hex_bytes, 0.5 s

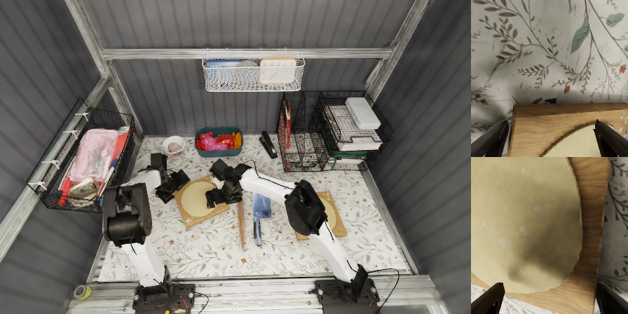R -75 850 443, -37 93 1, 86 34 39, 88. L -253 851 518, 21 91 36, 71 -39 58, 88. Camera 882, -1 77 63, 100 1 0

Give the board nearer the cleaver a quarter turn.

7B779F8157E982D8A50008348528337F97FF88E00C
